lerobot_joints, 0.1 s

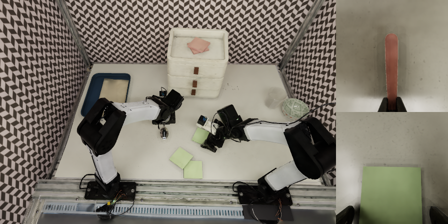R joints 32 86 34 -9 -18 -29, 242 -98 17, 24 50 -83, 90 -43 -1, 93. L joints -41 100 61 -30 -20 -41, 325 103 45, 46 4 -88, 7 -100 -1, 10. Camera -198 47 859, 57 4 -82, 3 -100 -2
{"right_j1.pos": 31.5, "right_j2.pos": 85.6, "right_j3.pos": 34.1, "right_j4.pos": -8.8, "right_j5.pos": -17.8, "right_j6.pos": -28.6, "right_grip.pos": 99, "left_j1.pos": -40.9, "left_j2.pos": 100.5, "left_j3.pos": 61.4, "left_j4.pos": -30.0, "left_j5.pos": -19.6, "left_j6.pos": -40.8, "left_grip.pos": 11}

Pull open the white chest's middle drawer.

{"right_j1.pos": 31.7, "right_j2.pos": 81.6, "right_j3.pos": 36.0, "right_j4.pos": -14.5, "right_j5.pos": -16.9, "right_j6.pos": -25.9, "right_grip.pos": 100, "left_j1.pos": -40.1, "left_j2.pos": 97.2, "left_j3.pos": 61.6, "left_j4.pos": -33.3, "left_j5.pos": -18.9, "left_j6.pos": -37.4, "left_grip.pos": 0}
